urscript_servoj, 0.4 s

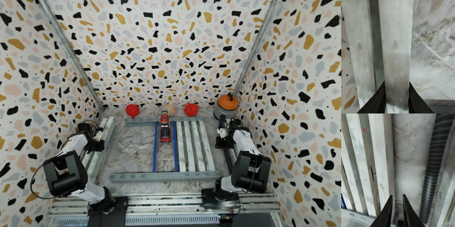R joints -22 80 54 -57 -16 -15, 251 -355 101, 22 21 -95, -8 -97 -23, 22. L joints 19 91 61 -44 3 26, 317 407 84, 27 4 -96, -11 -99 -7, 35. Camera -144 -22 891, 67 -5 -74, -9 -100 -1
servoj([-0.3821, 1.3982, 0.9437, -0.9875, -0.2776, -0.2559]) # right
rq_move(195) # right
servoj([0.3376, 1.5907, 1.0593, -0.7620, 0.0505, 0.4485]) # left
rq_move(159) # left

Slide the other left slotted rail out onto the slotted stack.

servoj([-0.3854, 1.3986, 0.9851, -0.9784, -0.3177, -0.2665]) # right
rq_move(198) # right
servoj([0.3403, 1.5956, 1.0405, -0.7563, 0.0613, 0.4518]) # left
rq_move(255) # left
